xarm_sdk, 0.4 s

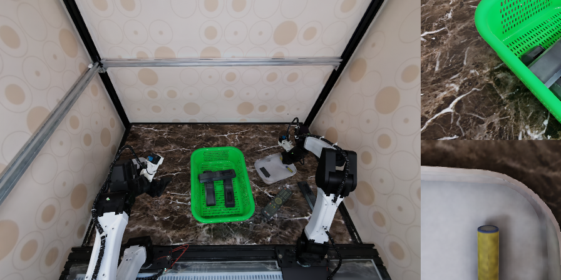R 441 -356 30, 23 8 -97, 35 -94 0, 22. L 248 245 223, 68 -46 -57, -56 -83 0, 72. Camera -129 65 881, 65 -1 -76, -1 -100 1
right.set_servo_cartesian([440.6, -356.1, 30.2, 179.8, -14.0, 20.4])
right.set_gripper_position(203)
left.set_servo_cartesian([248.3, 244.6, 222.8, -179.5, -55.0, -34.6])
left.set_gripper_position(654)

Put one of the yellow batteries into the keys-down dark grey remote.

right.set_servo_cartesian([445.0, -355.1, 18.7, 179.9, -13.9, 20.4])
right.set_gripper_position(195)
left.set_servo_cartesian([248.3, 244.6, 223.0, -179.5, -55.0, -34.6])
left.set_gripper_position(662)
